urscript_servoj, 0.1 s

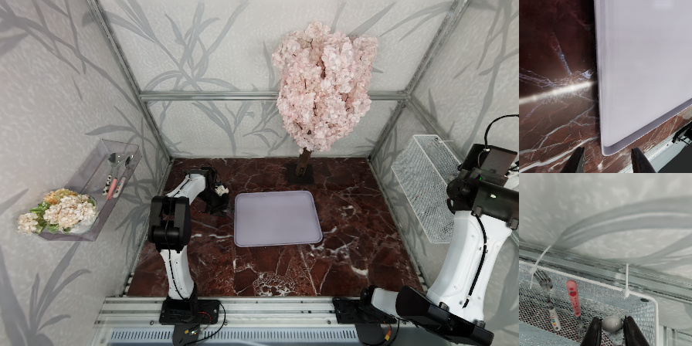R joints -27 75 106 -71 38 27, 205 -531 424, 24 -83 -50, -96 -28 1, 17. L joints -3 116 87 -66 31 -4, 352 197 68, -13 -50 -86, 6 -87 50, 38. Camera -101 56 890, 64 0 -77, 0 -100 -1
servoj([-0.4731, 1.3006, 1.8564, -1.2419, 0.6574, 0.4710]) # right
rq_move(210) # right
servoj([-0.0532, 2.0295, 1.5161, -1.1575, 0.5434, -0.0708]) # left
rq_move(151) # left

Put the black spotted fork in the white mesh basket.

servoj([-0.5143, 1.2862, 1.8038, -1.1755, 0.5759, 0.5000]) # right
rq_move(255) # right
servoj([-0.0533, 2.0299, 1.5198, -1.1571, 0.5387, -0.0696]) # left
rq_move(152) # left
